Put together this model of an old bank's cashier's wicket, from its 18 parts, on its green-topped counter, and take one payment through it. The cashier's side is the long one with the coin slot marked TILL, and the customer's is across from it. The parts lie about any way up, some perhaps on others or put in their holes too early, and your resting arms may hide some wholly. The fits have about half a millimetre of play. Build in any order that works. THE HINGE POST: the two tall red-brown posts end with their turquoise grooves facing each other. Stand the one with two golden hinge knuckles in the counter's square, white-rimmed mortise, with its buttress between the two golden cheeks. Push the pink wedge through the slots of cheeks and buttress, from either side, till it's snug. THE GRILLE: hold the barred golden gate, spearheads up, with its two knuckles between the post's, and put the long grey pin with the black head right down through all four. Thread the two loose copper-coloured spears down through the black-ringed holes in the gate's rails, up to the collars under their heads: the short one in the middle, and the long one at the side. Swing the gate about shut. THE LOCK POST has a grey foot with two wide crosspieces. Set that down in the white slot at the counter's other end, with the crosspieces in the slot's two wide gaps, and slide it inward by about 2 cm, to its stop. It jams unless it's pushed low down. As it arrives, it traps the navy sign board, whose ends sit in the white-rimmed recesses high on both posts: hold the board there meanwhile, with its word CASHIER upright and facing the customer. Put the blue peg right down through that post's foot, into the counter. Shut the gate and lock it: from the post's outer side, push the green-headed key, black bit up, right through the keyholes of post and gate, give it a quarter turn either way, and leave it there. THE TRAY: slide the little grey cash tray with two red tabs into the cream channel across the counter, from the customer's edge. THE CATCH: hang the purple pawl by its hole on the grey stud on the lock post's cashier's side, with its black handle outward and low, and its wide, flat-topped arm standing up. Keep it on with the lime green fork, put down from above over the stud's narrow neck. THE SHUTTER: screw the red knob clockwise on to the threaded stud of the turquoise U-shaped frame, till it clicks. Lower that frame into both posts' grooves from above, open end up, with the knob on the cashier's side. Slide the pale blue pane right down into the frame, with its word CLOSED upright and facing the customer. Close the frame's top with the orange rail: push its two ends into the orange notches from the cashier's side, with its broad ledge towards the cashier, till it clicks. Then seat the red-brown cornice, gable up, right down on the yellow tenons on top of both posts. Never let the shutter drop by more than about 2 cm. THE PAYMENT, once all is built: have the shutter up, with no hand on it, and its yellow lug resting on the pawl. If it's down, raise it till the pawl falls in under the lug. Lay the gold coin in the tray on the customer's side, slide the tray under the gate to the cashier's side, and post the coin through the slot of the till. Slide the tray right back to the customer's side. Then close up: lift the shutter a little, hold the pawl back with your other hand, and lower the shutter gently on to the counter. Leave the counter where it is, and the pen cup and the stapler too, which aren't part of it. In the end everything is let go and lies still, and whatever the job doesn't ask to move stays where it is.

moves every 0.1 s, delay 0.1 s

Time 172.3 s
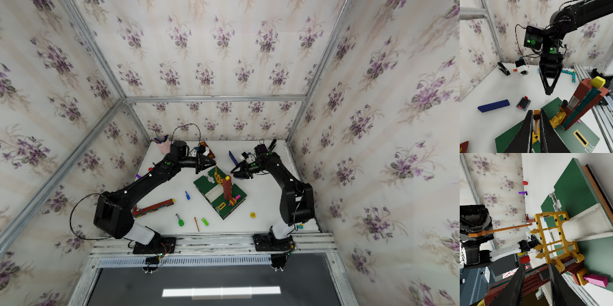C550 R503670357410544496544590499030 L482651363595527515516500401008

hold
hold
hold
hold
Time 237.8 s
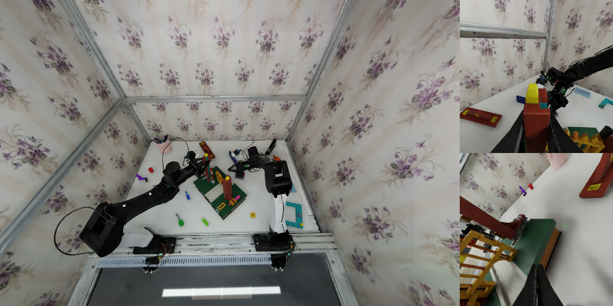C550 R497699384406535496520562576000 L471653370573504568568496427024

L499492500505499496490
L499493500505499496490
L499494500505499496490
L499494500504499496490
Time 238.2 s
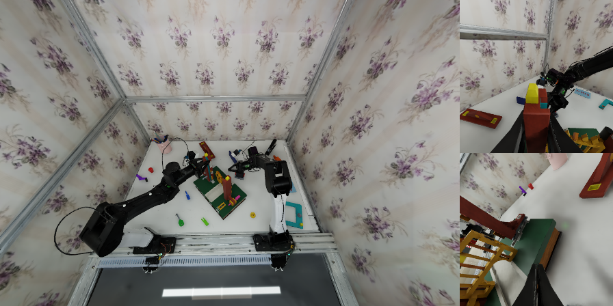C550 R497699384406535496520562576000 L471653370573503568568496427024

L499493500504499497490
L500491500503499497490
L500493500503499498490
L500496500
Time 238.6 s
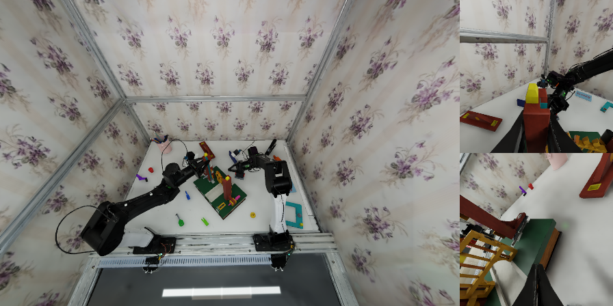C550 R497699384406535496520562576000 L471652370573499568568497427024

hold
hold
L500502500
L500502500
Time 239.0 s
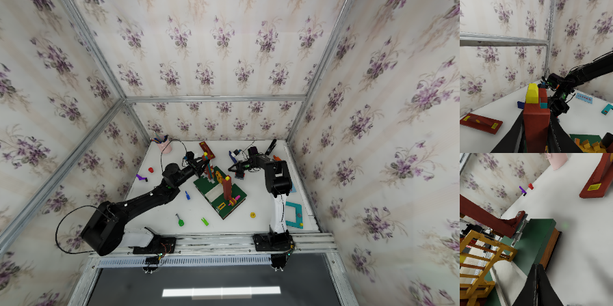C550 R497699384406535496520562576000 L471651370572498569569497427024

L500502500
L500502500
L500502500
L500503500
L500502500
L500502500
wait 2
L499501500500500503490
L497500501501500505490
L498499501501500504490
L498494500502500502490
L499492499503501501490
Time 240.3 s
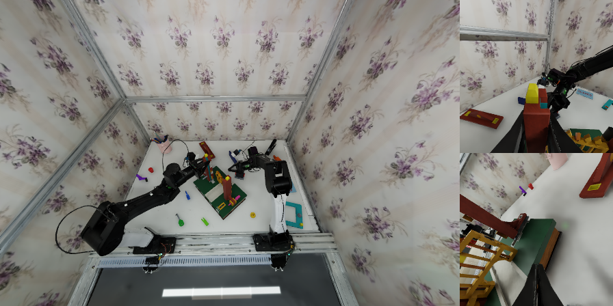C550 R497699384406535496520562576000 L471654370572503569569498428024

L499492500504501500490
L499491500504500499490
L499491500503500499490
L499491500503500499490
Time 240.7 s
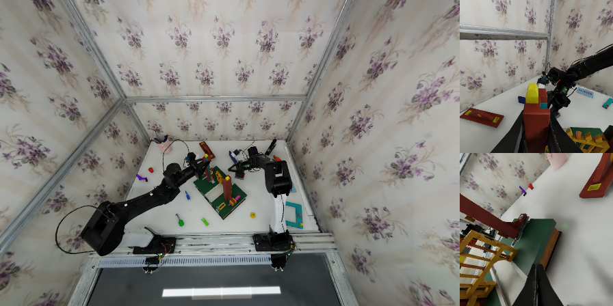C550 R497699384406535496520562576000 L471655370572503569569498428024

L499491500503500499490
L499491500503501499490
L499491500503500499490
L499491500503500499490
L499491500503500499490
L499491500503500499490
L499491500503500499490
L499492500
L499493500
L499495500
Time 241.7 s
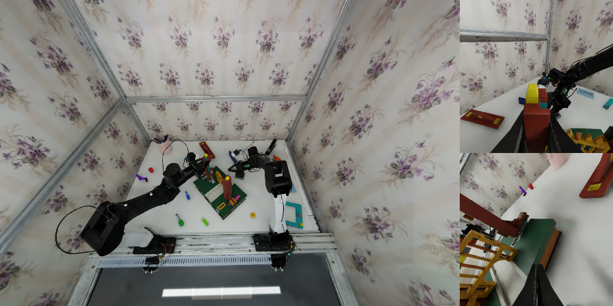C550 R497699384406535496520562576000 L471653370572502569569499428024

L500496500
hold
hold
hold
hold
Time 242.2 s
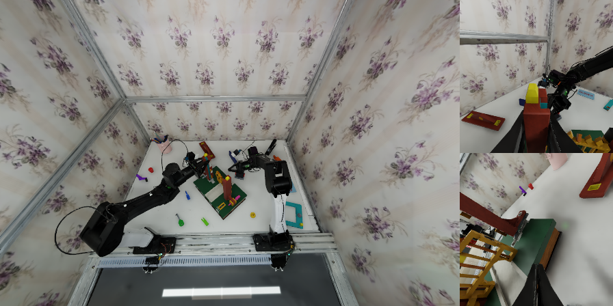C550 R497699384406535496520562576000 L471652370572501569569500428024

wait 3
L502502499
L504503498500501500490
L504505498
L503507499
L502511500
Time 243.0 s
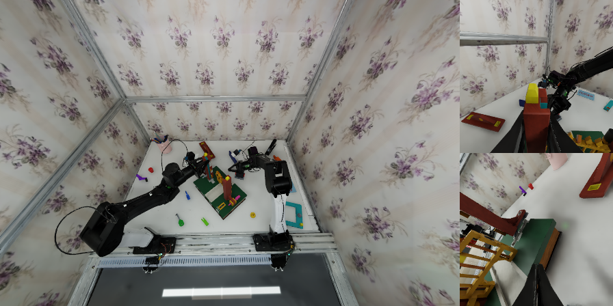C550 R497699384406535496520562576000 L471652370572500569569500428024

L502515500
L502520500
L501526501496501502490
L499529500496501502490
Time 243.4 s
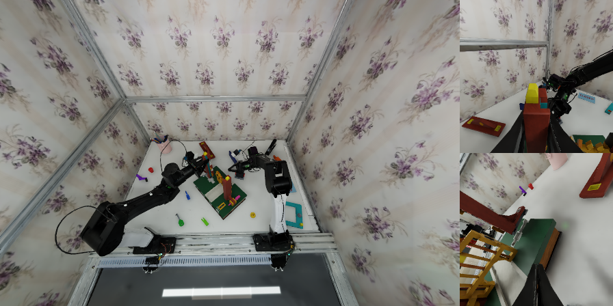C550 R497699384406535496520562576000 L471650370572496569569501428024

L499529500495501502490
L499526500496500502490
L499522501496500501490
L499520500496500501490
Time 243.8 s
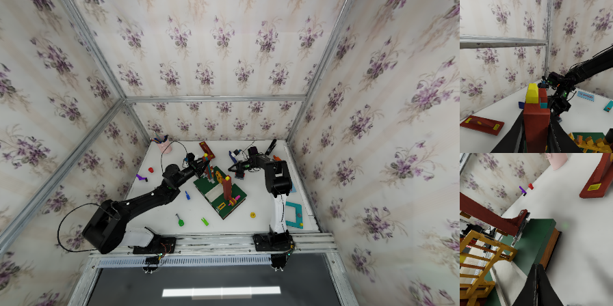C550 R497699384406535496520562576000 L471652370573496568568501427024

L499521500495500502490
L499522500495500502490
L499522501495499502490
L500519501495499502490
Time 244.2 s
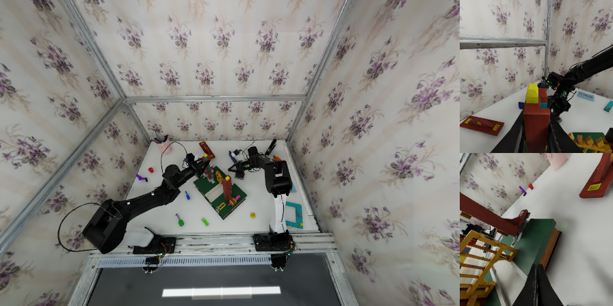C550 R497699384406535496520562576000 L471654370573497568568501427024

L500512501497500501490
L500511501497500501490
L500510501497500501490
L500510501496500502490
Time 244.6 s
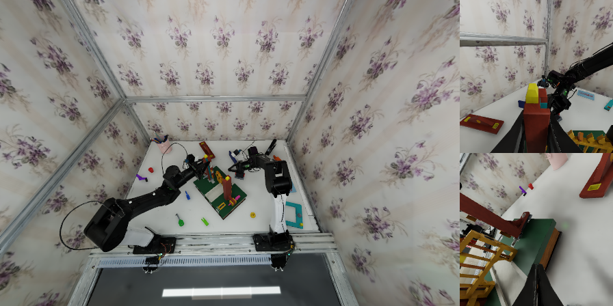C550 R497699384406535496520562576000 L471655370573496568568501427024

L500510500496500502490
L500510500496500502490
L500510500496500502490
L500510500496500502490
L500509500496500502490
L500509500496500502490
L500509500497500502490
L500507500497500501490
L500507500497500501490
L500507500497500501490
L500507500
L500507500
L500507500
L500507500
L500507500
L500507500
L500507500
L500506500
L501499500497500502490
L503493500496500502490
L502494500496500502490
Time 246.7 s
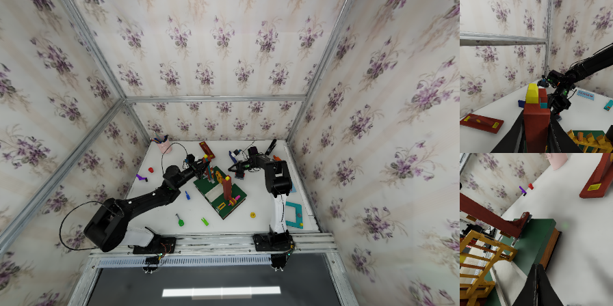C550 R497699384406535496520562576000 L471655370573498568568500427024

L501495499
L500487500503500498490
L500489499504500498490
L500488500504499498490
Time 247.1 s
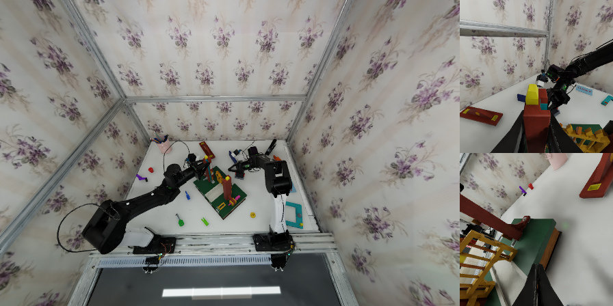C550 R497699384406535496520562576000 L471657370573504568568498427024

L500488500504499498490
L500488500504500498490
L501488499504500498490
L501488499504500498490
L500488500504500498490
L500489499504500498490
L501489499504500498490
L501489499504500498490
L500489499504500498490
L499490500503500498490
L500491500503500498490
L500491500503500498490
L500492499503500498490
L500492500503500498490
L500492500503500498490
L500492500503500498490
L500492500
L500492500
L500492500
L500493500
L500493500
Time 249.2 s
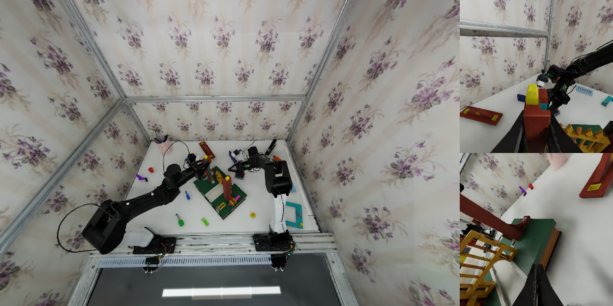C550 R497699384406535496520562576000 L471657370573504568568497427024

L501493500
L501493500
L500493500
L500493501
L500493500
L500494500
L500494500
L500494500
L500494500
L500494500
L500494500
L501494500
R504495514503503497534 L500497500501500500490
R508491528505506493534 L500500500
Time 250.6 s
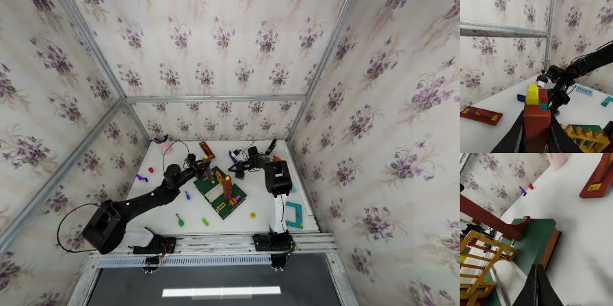C550 R497699384406535496520562576006 L471657370573504568568497427024

R509488536507507491522 L500502500499500500490
R514490542507509489500
R520499542505511488500
R522507538502511488500
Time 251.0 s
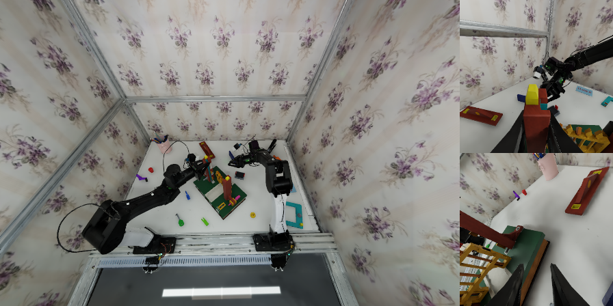C550 R499692394408540505527552581033 L471657370573504568568497427024

R525515538500512487500 L500501500500500500527
R528519538498513486500 L500501500500500500527
R527519535498512486500 L500502500499500501522
R529519535497512485500 L500510500496500502500
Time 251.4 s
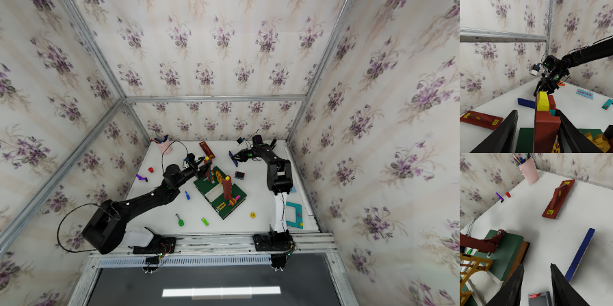C550 R507692407415550518542543580033 L471654370573499568568499427049

R531521535497513484500 L500513501495500503500
R527521531496511486500 L500513501495500503500
R524525533497512486500 L493512495495500503500
R519526538498512485500 L487509489496500502500
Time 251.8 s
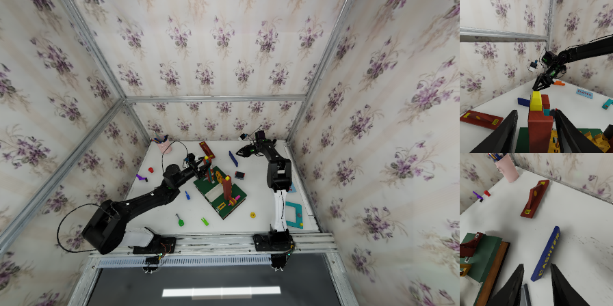C550 R513693417423558526553537576033 L471655370573501568568498427049

R515525534498511486500 L485506488
R512521522497508490500 L482505485
R509518509496506494500 L481507483
R506515504496504496500 L485516477497501502500
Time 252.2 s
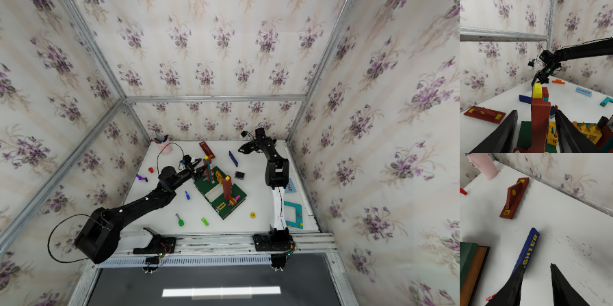C550 R518696425431565533562530572033 L466655366572501569569498428049

R504513504497503497500 L490521473498502502500
R504513504497503498500 L502529472500502505500
R503512505498503498500 L511533474503501508500
R502510504498502498500 L516528477506500509500
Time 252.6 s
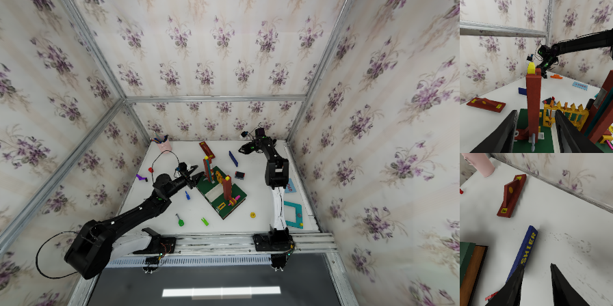C550 R518697425433567533565530570033 L464662356574506567567499426049

R502507503 L509515487507498506500
R501503502 L504509493507495505500
L503507494506495504500
L505510491505496504500
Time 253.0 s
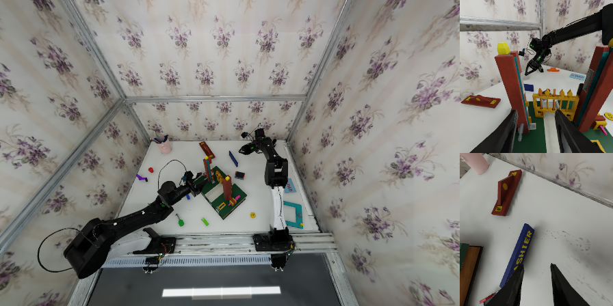C550 R519700426435568532566530569033 L468667351574508567567506426049

L503510493504496503500
L501507495504496503500
L501506497503496502500
L501507497503497502500
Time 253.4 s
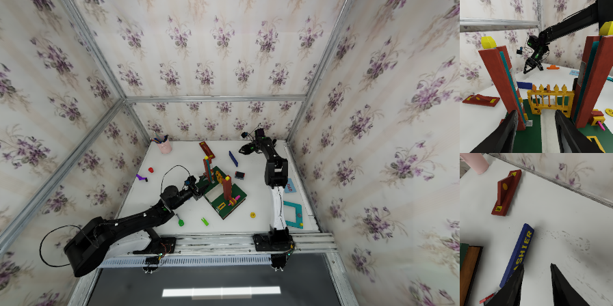C550 R519700426435568533566530569033 L470670348573508568567510427049

L502507496502497502500
L502509496502497503500
L502508497501498503500
L500508499501498502500
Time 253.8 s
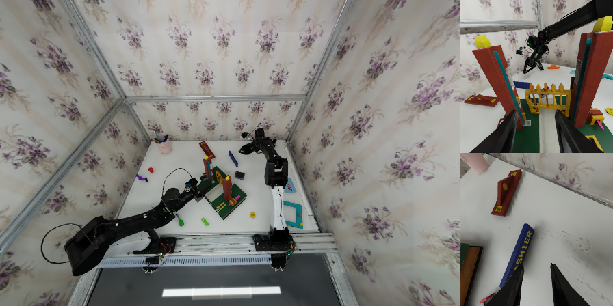C550 R519700426435568533566530569033 L471671346572508569568513428049

L499507501
L499507500
L499506500
L500505500
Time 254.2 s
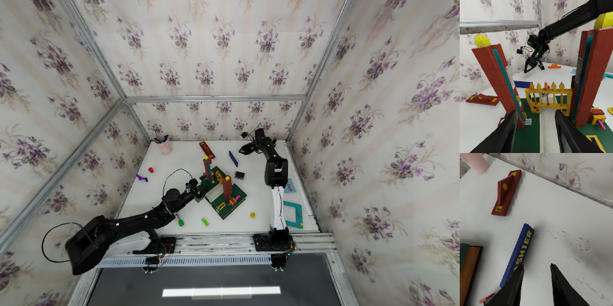C550 R519700426435568533566530569033 L471671346571508570569513429049

L500504500
L500503500
hold
hold
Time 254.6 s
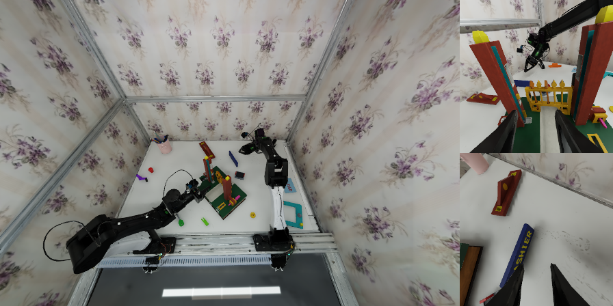C550 R519700426435568533566530569033 L471672346570509570569514429049

hold
hold
R492501499501505497500
R485502498502510493500
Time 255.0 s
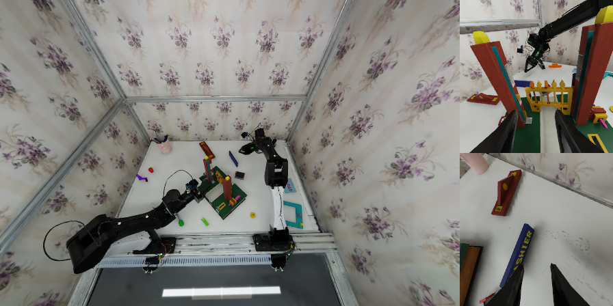C550 R519700426435568533566530568033 L471672347570508571569514429049

R479502496503514489500
R474489498507515487500
R475477504512516486500
R481474508513518486500
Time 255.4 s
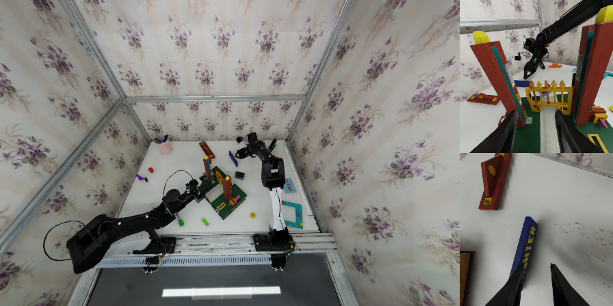C550 R512707422446576535575525561033 L471672347570508571569514429049

R485481510512519486500
R486488510511520486500
R490496511509517489500
R493499513508514492500
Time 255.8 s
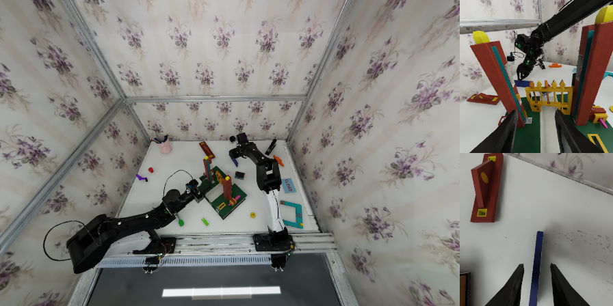C550 R504705423462580547585510552033 L471672347570508571569514429049

R498505517506510495500
R500512521505507497500
R498516521504505498500
R496517517503503498500
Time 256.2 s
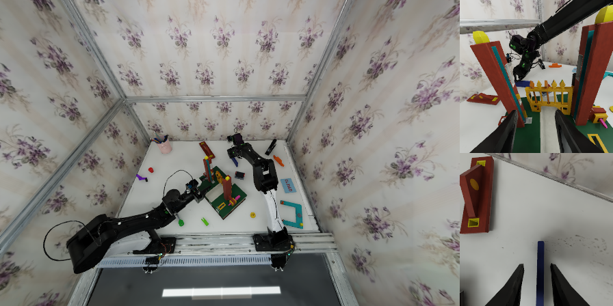C550 R501708426469580552589504546033 L471672347570508571569514429049

R496512514503503499500
R495506513504502499500
R496501510504502500500
R496498508504502500500
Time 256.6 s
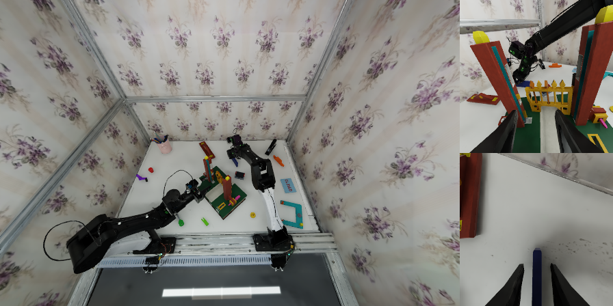C550 R501712429470580552589504545033 L471672347570508571569514429049

R497498506503502499500
R497498506503501499500
R497499505503501499467
R497502503502501499467
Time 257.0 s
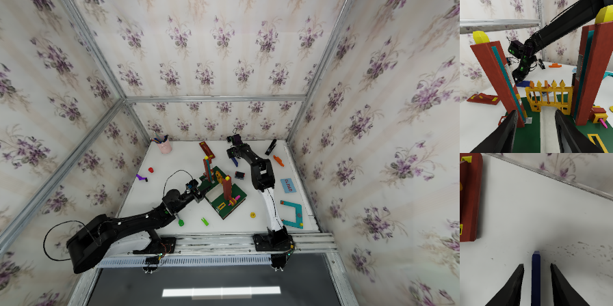C550 R501711430470579553589503545024 L471672347570508571569514429049

R498503502502501499487
R498503502501501500492
R499503501501501500492
R500504500500500500492
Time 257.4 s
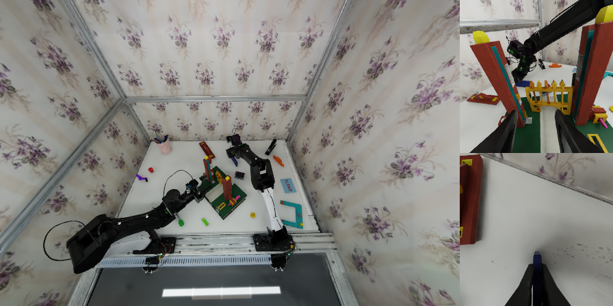C550 R500711430471579555590502544009 L471672347570508571569514429049

R500495499
R501487498
R501479498
R501470498
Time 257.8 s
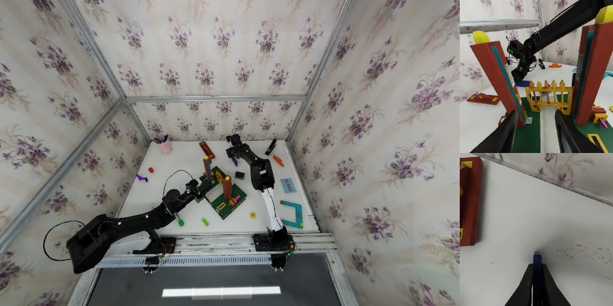C550 R500709431472578555590502544009 L471672347570508571569514429049

R501474498
R501483496
R502490494
R502490495
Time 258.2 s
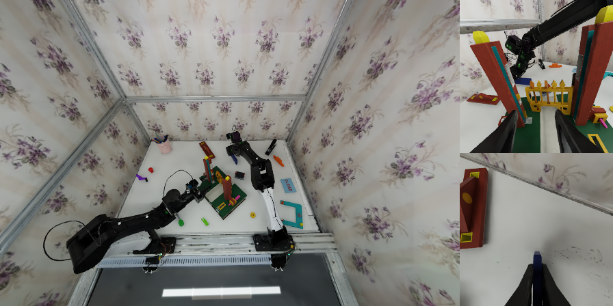C550 R500706431472578555590502544009 L471672347570508571569514429049

R501489496
R501489497
R501488498
R500487500
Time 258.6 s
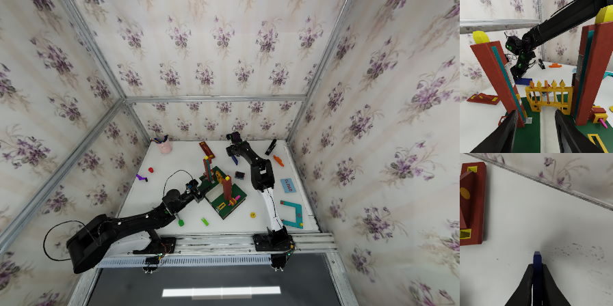C550 R501706430472580553590502544009 L471672347570508571569514429049

R500487501
R500487502
R500489501
R500490501
